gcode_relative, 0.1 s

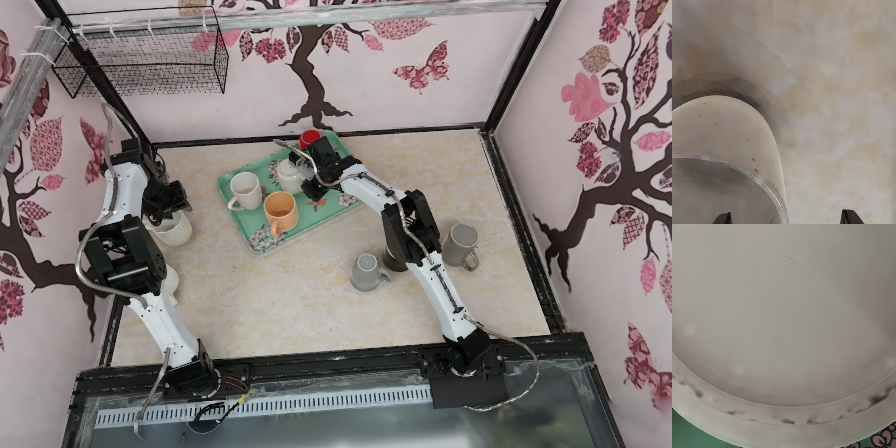R 520 38 41, 39 42 -82, 73 -68 -1, 13. L 424 390 110, 14 -7 -99, 31 -94 12, 46. Camera -130 -11 956, 49 -2 -87, -7 -100 -2

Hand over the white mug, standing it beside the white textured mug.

T1 G91 G1 X-1.9 Y-0.6 Z-2.6 A1.5 B1.3 C-1.4 S0.0
T2 G91 G1 X-3.1 Y-7.0 Z10.1 A-3.1 B-1.5 C0.5 S46.3
